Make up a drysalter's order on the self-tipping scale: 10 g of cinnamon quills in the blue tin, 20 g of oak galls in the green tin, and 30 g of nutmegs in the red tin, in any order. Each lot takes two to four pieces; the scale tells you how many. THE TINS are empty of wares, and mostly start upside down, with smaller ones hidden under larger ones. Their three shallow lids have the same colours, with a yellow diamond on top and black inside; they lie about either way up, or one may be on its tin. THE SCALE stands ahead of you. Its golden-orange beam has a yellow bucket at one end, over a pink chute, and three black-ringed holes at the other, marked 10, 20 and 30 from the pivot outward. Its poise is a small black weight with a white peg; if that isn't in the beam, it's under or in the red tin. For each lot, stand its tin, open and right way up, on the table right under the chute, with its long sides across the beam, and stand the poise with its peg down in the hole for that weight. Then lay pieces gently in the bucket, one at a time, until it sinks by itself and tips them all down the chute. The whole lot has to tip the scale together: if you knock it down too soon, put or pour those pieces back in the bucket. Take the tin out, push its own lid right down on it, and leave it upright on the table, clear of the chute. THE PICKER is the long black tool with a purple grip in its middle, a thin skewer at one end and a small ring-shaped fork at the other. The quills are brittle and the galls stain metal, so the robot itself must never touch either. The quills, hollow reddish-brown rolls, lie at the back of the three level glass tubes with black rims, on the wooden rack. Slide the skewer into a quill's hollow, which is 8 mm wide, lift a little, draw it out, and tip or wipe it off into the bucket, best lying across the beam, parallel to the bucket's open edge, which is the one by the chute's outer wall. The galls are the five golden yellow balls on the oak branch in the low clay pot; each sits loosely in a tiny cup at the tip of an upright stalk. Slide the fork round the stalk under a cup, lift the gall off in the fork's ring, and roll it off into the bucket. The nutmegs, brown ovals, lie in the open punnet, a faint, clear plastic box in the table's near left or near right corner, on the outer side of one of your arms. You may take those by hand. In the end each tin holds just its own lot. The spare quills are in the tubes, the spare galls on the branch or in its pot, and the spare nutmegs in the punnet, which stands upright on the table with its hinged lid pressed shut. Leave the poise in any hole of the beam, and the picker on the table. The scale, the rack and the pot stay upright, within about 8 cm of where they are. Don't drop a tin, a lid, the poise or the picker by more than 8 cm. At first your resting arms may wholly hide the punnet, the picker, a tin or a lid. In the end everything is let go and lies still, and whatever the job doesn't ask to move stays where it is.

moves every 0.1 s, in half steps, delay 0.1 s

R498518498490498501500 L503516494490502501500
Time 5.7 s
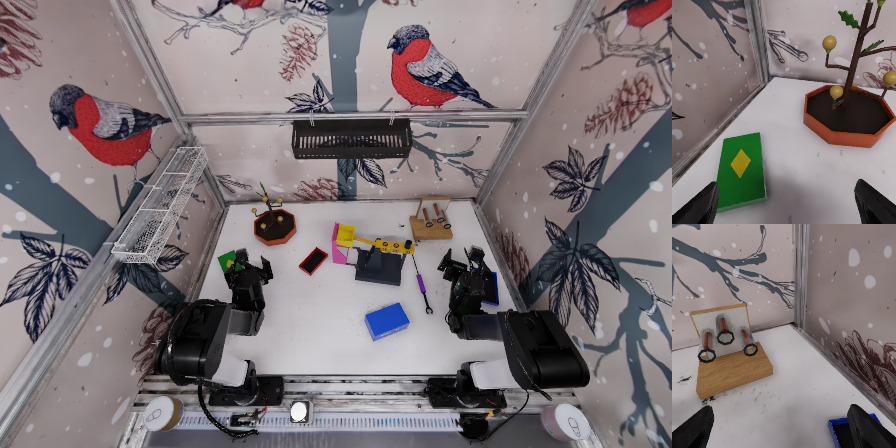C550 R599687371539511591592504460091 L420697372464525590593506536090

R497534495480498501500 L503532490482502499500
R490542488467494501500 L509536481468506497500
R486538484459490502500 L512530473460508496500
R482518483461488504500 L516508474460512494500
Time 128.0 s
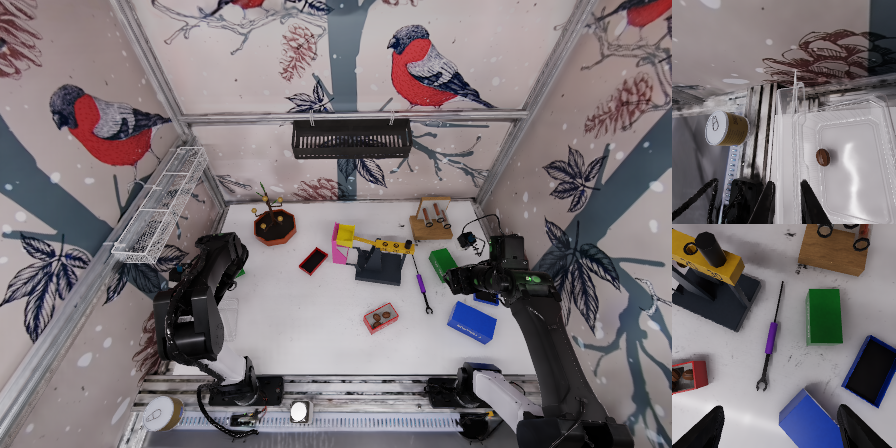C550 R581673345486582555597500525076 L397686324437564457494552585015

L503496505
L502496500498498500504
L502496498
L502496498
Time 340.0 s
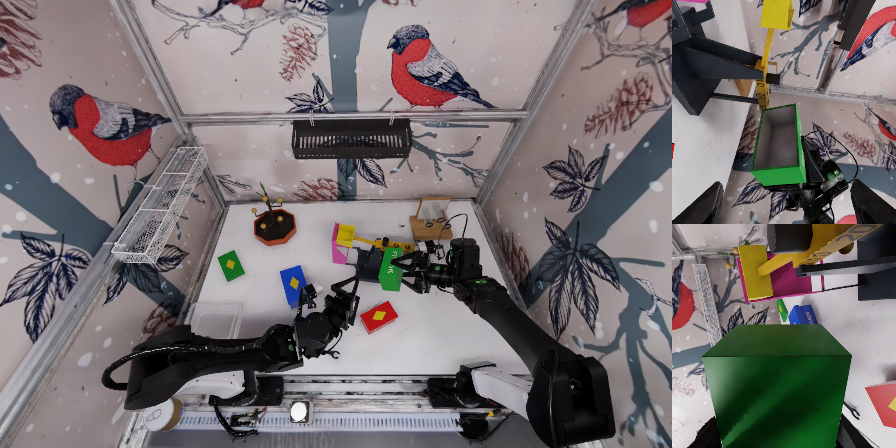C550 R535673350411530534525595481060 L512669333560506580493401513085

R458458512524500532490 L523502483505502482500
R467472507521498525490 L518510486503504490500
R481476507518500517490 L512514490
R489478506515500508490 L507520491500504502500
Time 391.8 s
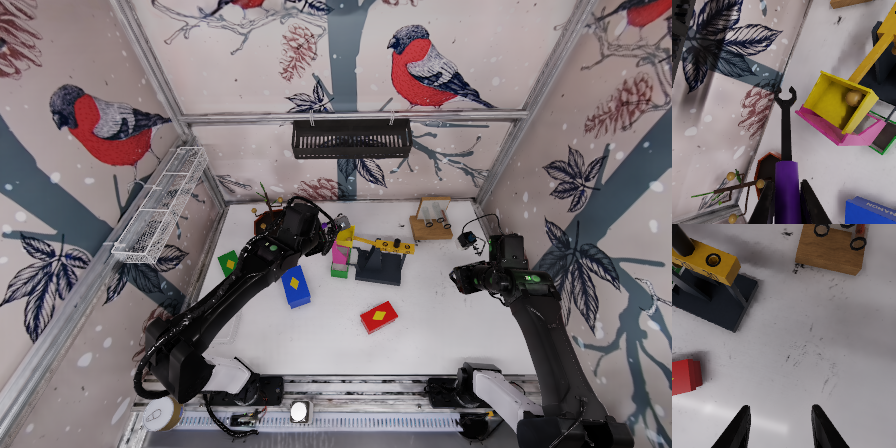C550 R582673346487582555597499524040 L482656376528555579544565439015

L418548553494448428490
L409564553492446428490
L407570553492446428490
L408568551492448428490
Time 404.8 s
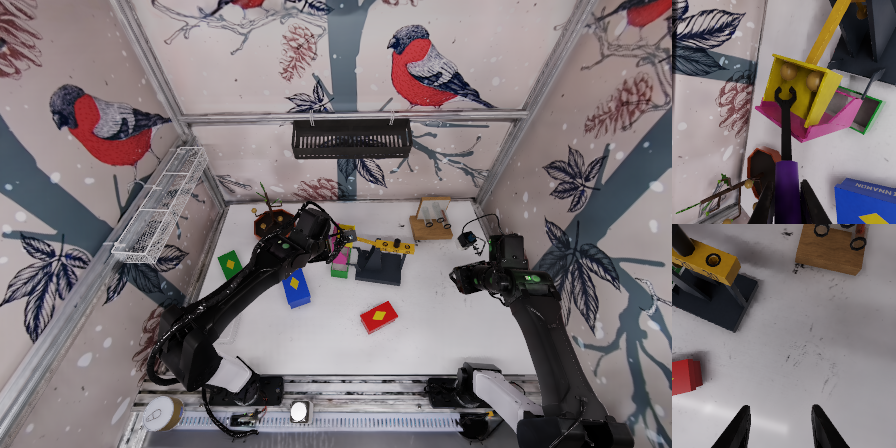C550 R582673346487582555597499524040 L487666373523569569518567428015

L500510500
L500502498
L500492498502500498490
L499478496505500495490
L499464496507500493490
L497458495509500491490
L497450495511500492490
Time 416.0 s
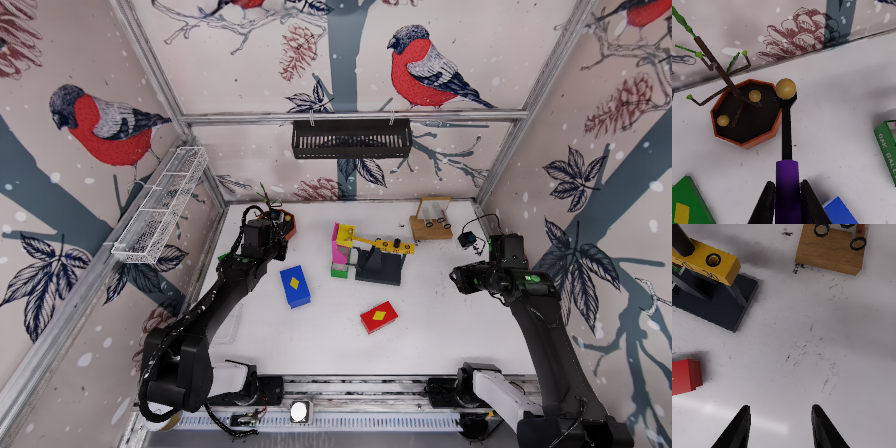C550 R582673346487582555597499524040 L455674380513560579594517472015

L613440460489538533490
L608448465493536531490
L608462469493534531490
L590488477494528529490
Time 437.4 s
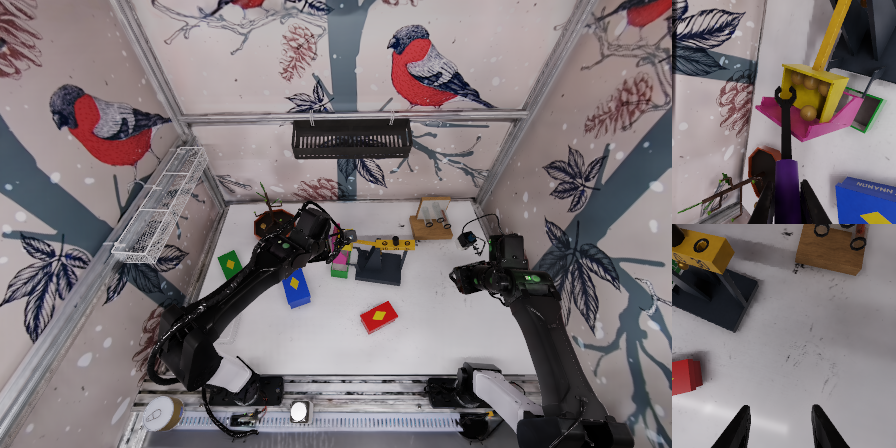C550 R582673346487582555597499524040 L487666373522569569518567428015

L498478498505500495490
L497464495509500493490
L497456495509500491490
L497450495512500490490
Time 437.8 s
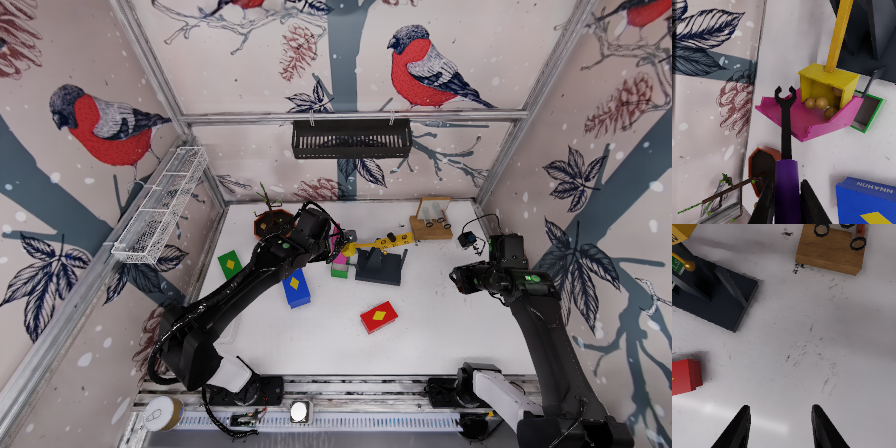C550 R582673346487582555597499524040 L487665373522568569518567428015

L497454495511500492490
L498460498509500491490
L500466500507500493490
L500470500507500493490
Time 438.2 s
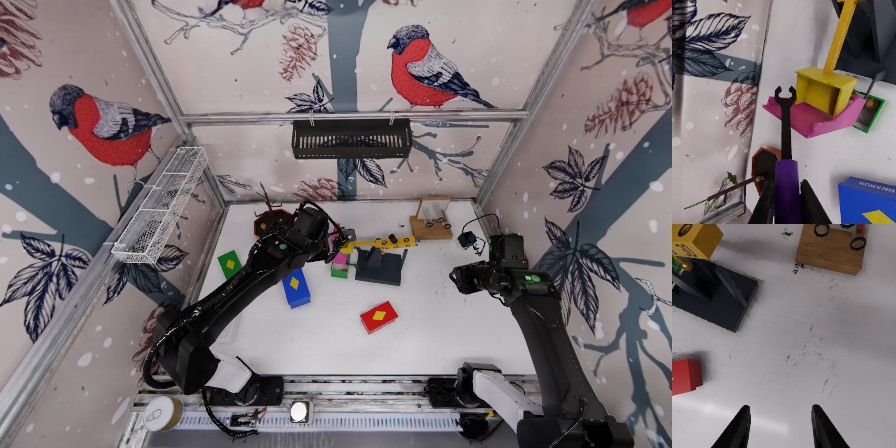C550 R582673346487582555597499524040 L486664373523567570519568429015

L500470500507500493490
L500470500507500493490
L500472500507500493490
L500476500505500495490
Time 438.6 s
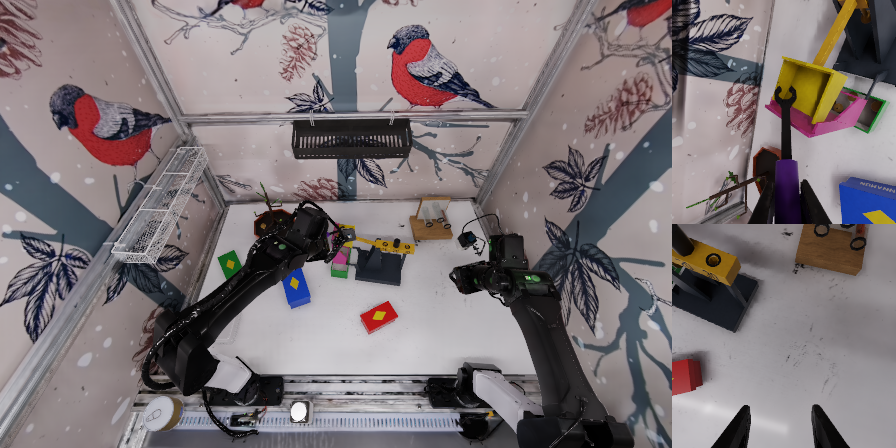C550 R582673346487582555597499524040 L486661372524566572520569430015

L502486500
hold
L500504500
L498506500
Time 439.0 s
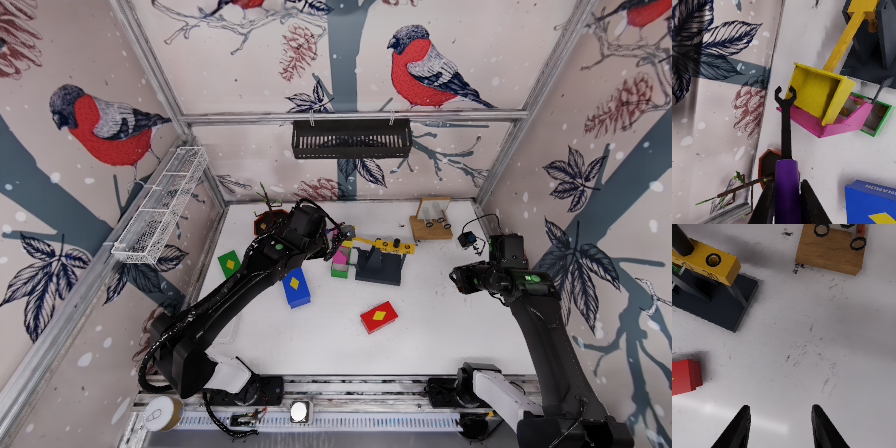C550 R582673346487582555597499524040 L486659373525564573521570432015

L500506500
L500506500
L500506500
L500506500
L500506498
L500506500
L500506500
L500506500
L500506500
L500506500
L500506500
L500506500
L500504500
L502502502500500498490
L503498507501500494490
L506486525503498478490
L512474542507496465490
L505476574508490449490
L500480595509488437490
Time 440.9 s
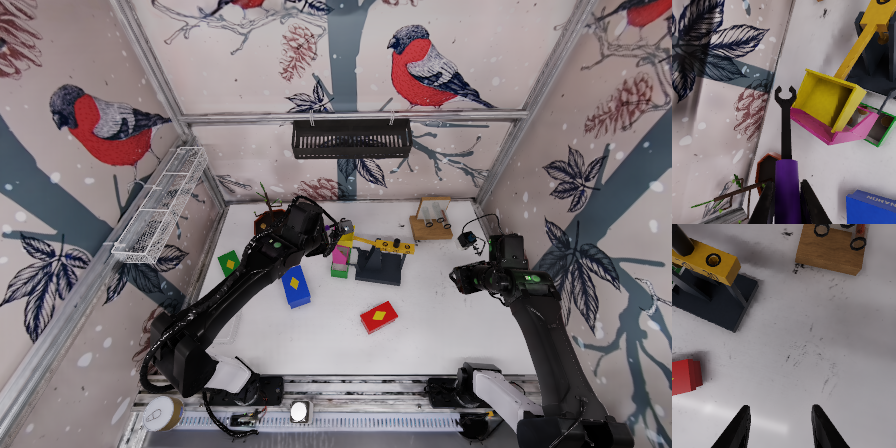C550 R582673346487582555597499524040 L486657377530559575532568434015

L486522607502484432490
L476558610496484431490
L472596597488486433490
L473612589485488435490
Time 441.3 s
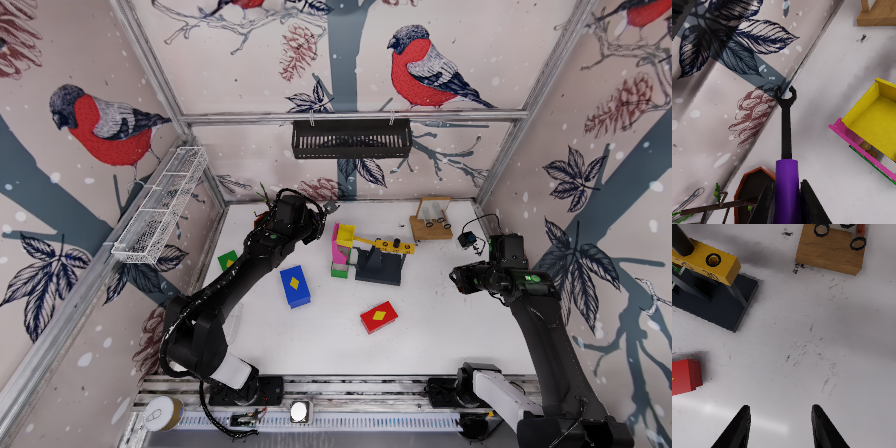C550 R582673346487582555597499524040 L479668395536553577559551437015

L477620577483488435490
L481620572482488433490
L482616566483490437490
L481612562484490441490
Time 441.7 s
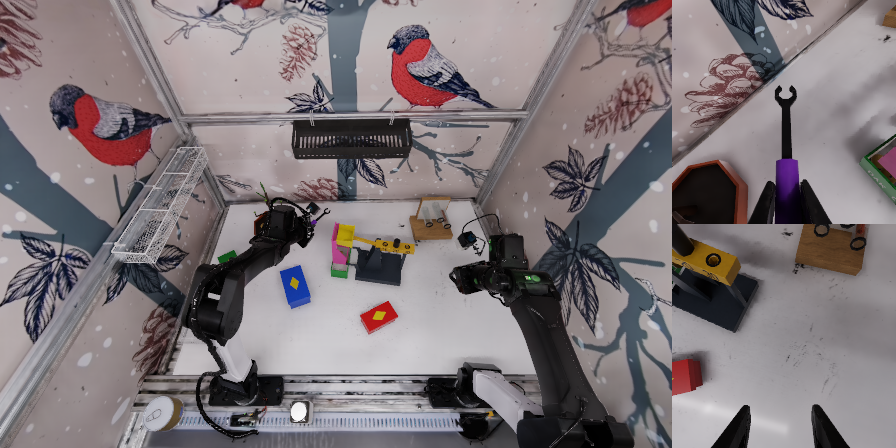C550 R582673346487582555597499524040 L472693406543553573577521440015

L481598550491492454490
L482586538497494467490
L491572523501498480490
L496568512503500490490
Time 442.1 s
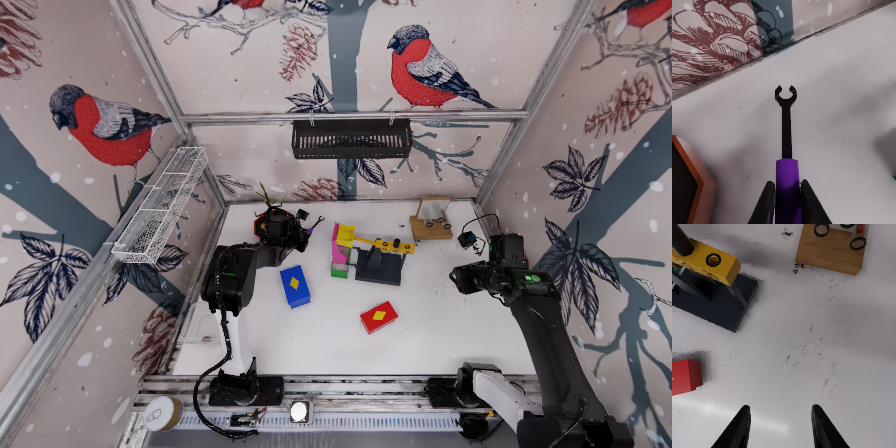C550 R582673346487582555597499524040 L468712413547552572583502444015

L500558502
L501552494500502498490
L499536494
L499524494500504500490
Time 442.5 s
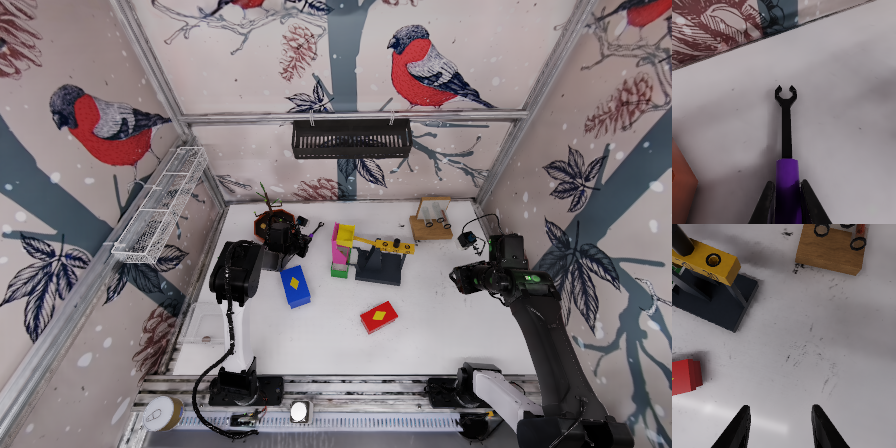C550 R582673346487582555597499524040 L468720413547552571583500445015

L501516494
L499514494
L499514494
L499514494
L499514494
L499514494
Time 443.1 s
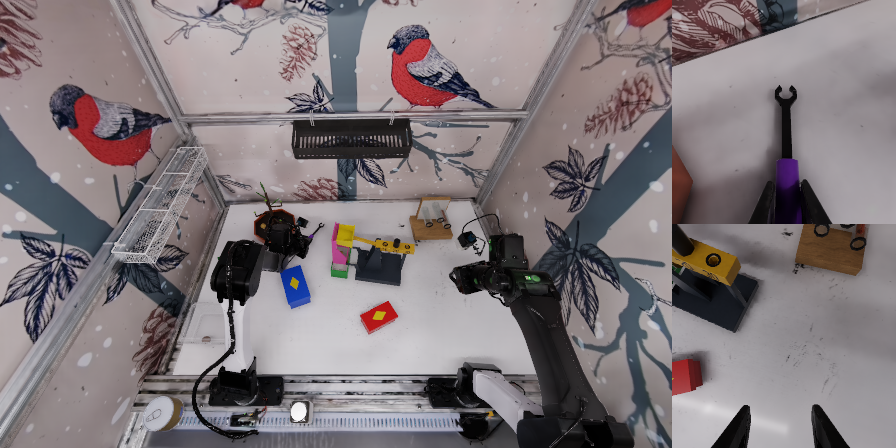C550 R582673346487582555597499524040 L468721413548551571583500444015

L499512494
L499508496
hold
hold
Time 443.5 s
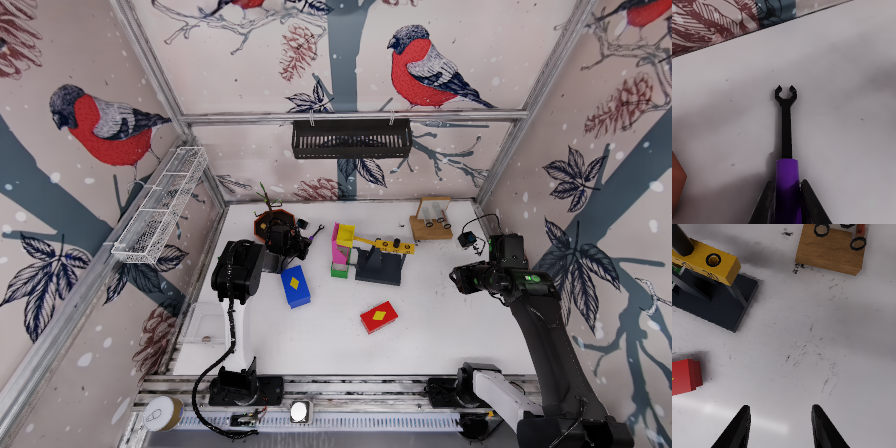C550 R582673346487582555597499524040 L468723412548552571583500444015

hold
hold
hold
L500500500498498500519
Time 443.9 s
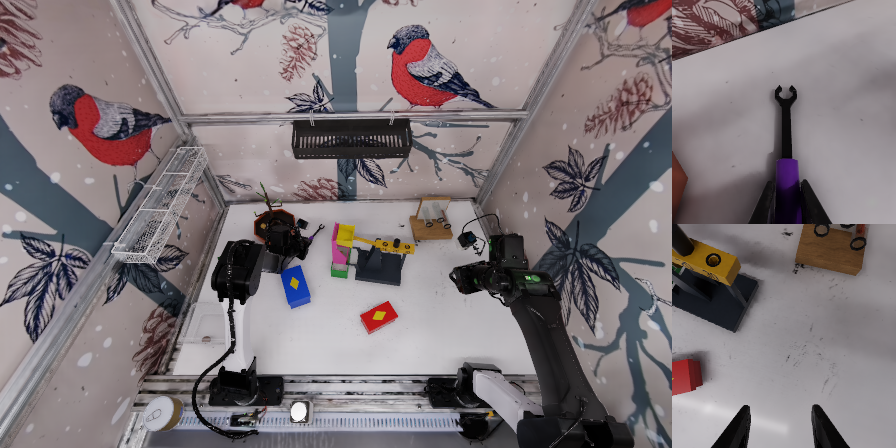C550 R582673346487582555597499524040 L468722412549552571582500443015

L500500500498498500519
L498504498496498499515
L499506496
L497492493492498501500
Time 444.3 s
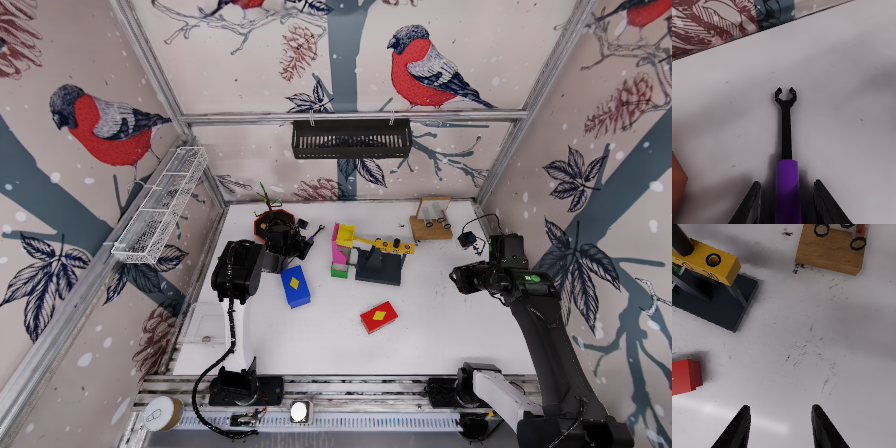C550 R582673346487582555597499524040 L468722412549552571582500443033

L495478491490496501500
L499448490494490501500
L507416491498484502500
L510398471508478503500
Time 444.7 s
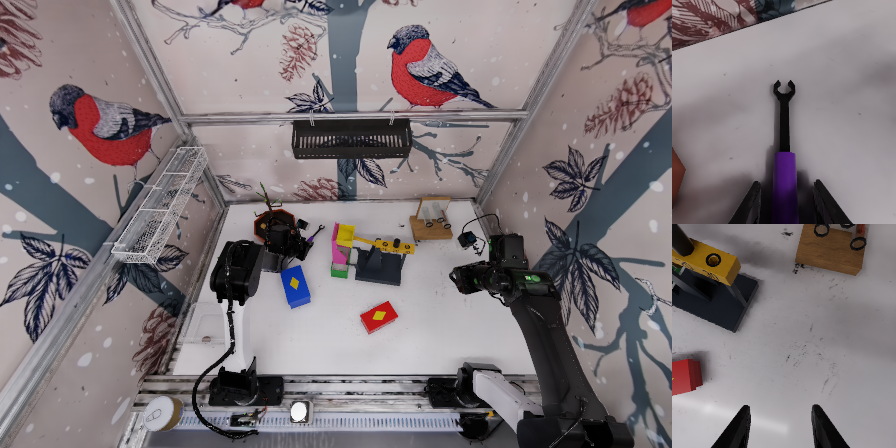C550 R582673346487582555597499524040 L467720410546555570584499445033

L513396449512474504500
L508416402511470506540
L498426378513466508540
L493438366515462508525
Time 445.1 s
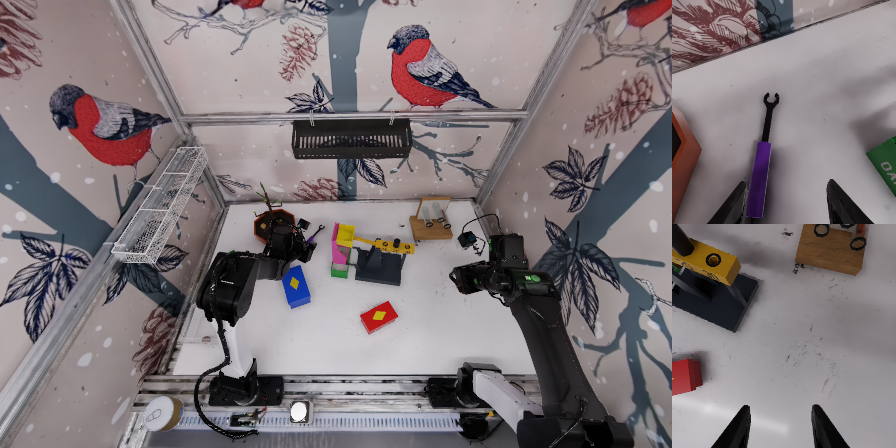C550 R582673346487582555597499524040 L470710395538555574588503452072

L496442374517458507500
L518446404520452499500
L537452427521448493500
L572456452525448481500
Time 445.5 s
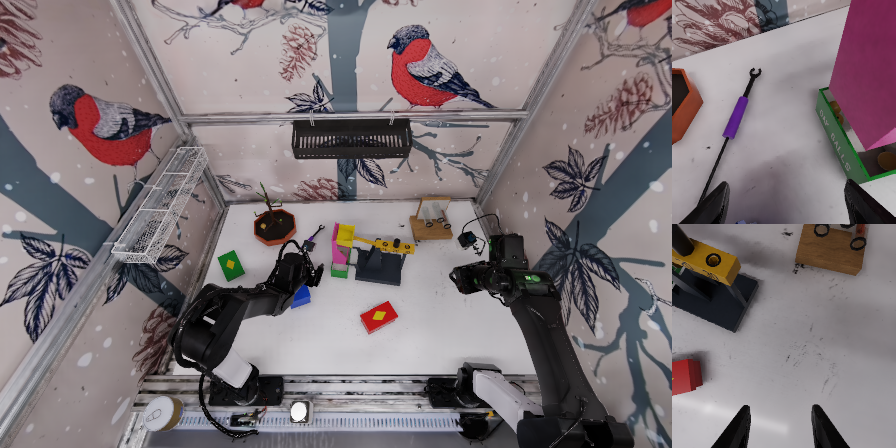C550 R582673346487582555597499524040 L478705374527551581593509463076

L591458461528448474500
L587480470527456470500
L580494479525464467500
L539512485520472471500
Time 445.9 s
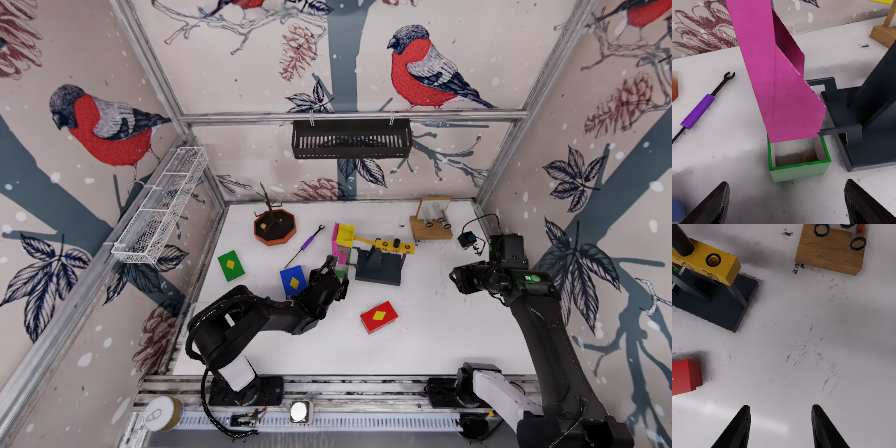C550 R582673346487582555597499524040 L497707364522543587596505473076

L510524487518478476500
L487522492510482487500
L475524490505488497500
L482504495504490499500
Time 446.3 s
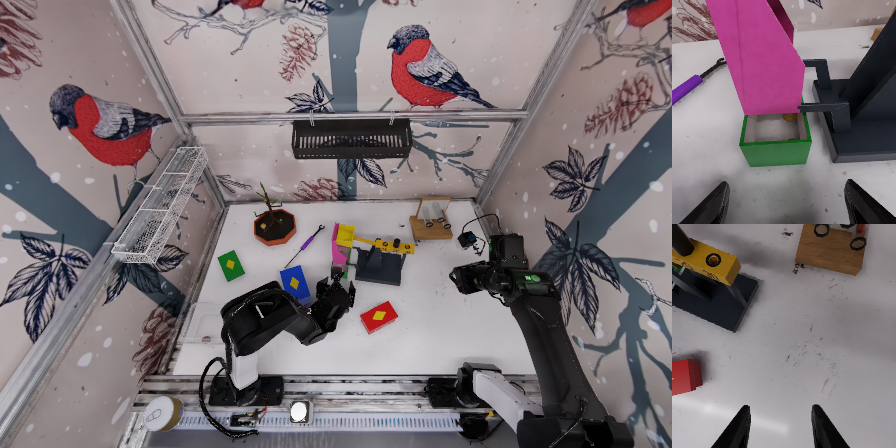C550 R582673346487582555597499524040 L497714362519540590598501479076

L490494499505492497500
L494490501504492499500
L494492501504492499500
L494494501502492498500
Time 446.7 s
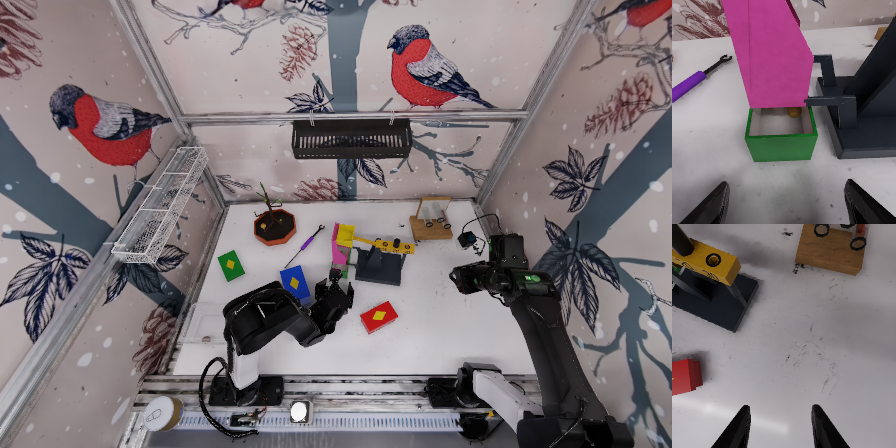C550 R582673346487582555597499524040 L497714362518539590598501480076

L494494501502494498500
L496494499
L496496499
L498496500
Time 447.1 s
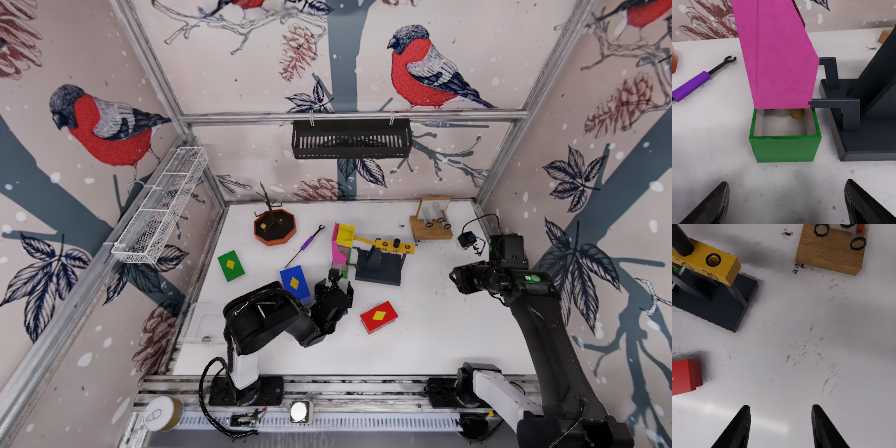C550 R582673346487582555597499524040 L496714362517538591598500482076

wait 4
L502498502
L505498507
L510504528500504500500
L517508551
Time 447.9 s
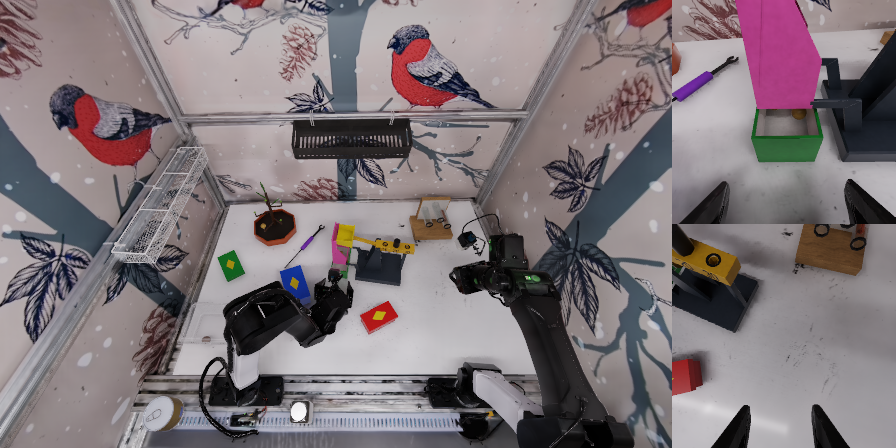C550 R582673346487582555597499524040 L496714362516538591598500483076

L520516568
L519524576500504502500
L516520559
L516514545500504500500
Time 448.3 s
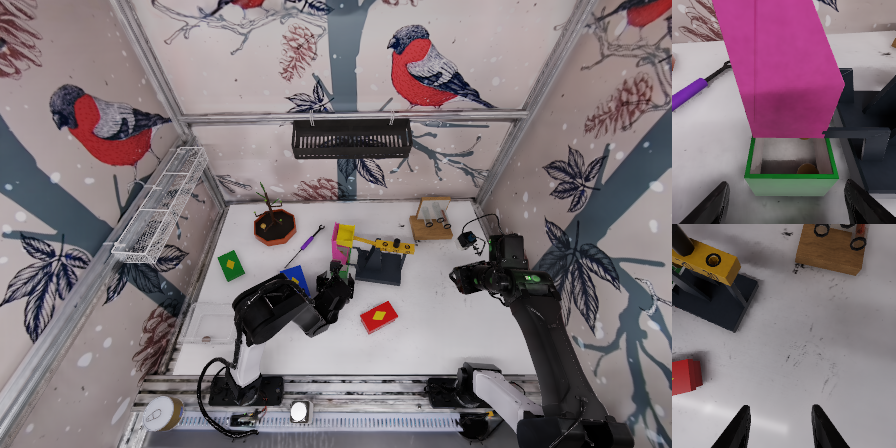C550 R582673346487582555597499524040 L497716372514538591599500485076

L512508526
L512506516
L509506509
L507506509
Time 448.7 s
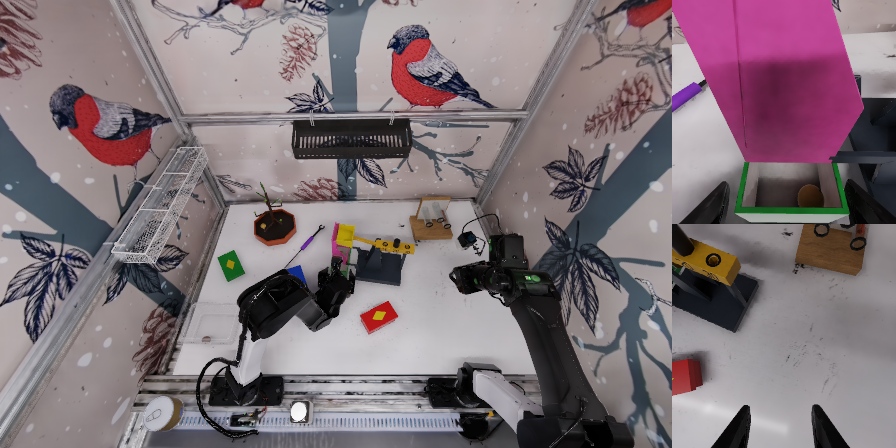C550 R582673346487582555597499524040 L498717375514538591599500484076

L507506509
L507506507
L505502505
L504498503
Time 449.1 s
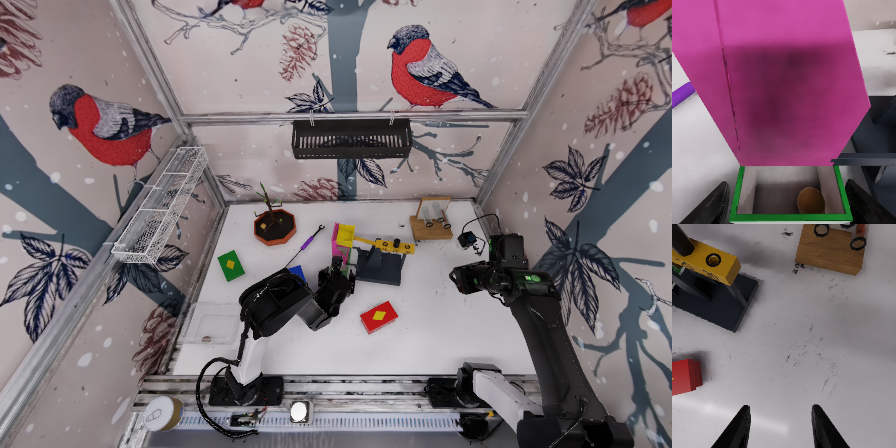C550 R582673346487582555597499524040 L498718375516539591599500483076

hold
hold
hold
hold
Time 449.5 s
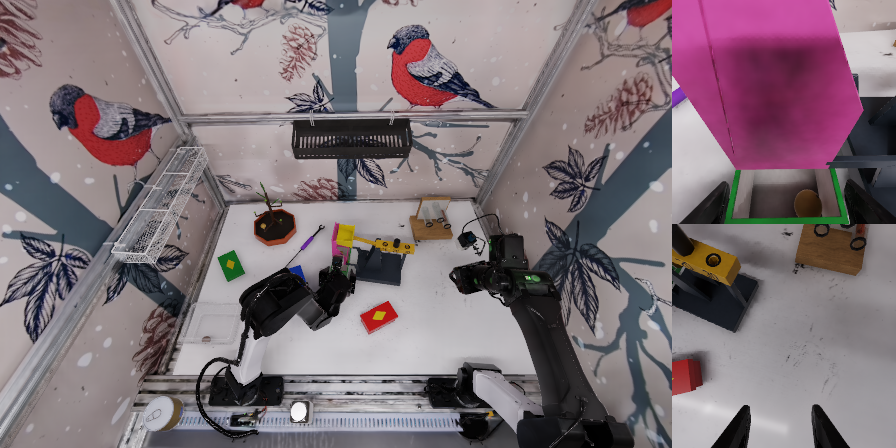C550 R582673346487582555597499524040 L499717376516538591598500482076

L500500500500498500477
L500500500500498500477
L500500500500498500487
L498500500500500500493
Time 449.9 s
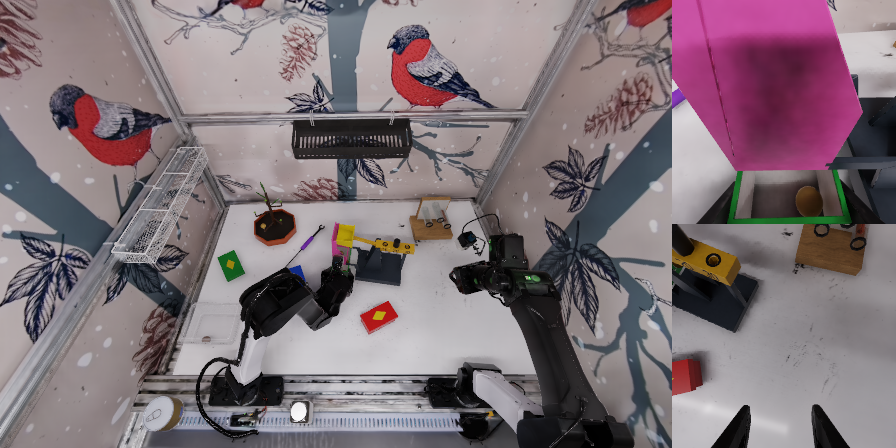C550 R582673346487582555597499524040 L499717376516538591598500482061

L498500500500500500493
L500500500500500500493
hold
hold
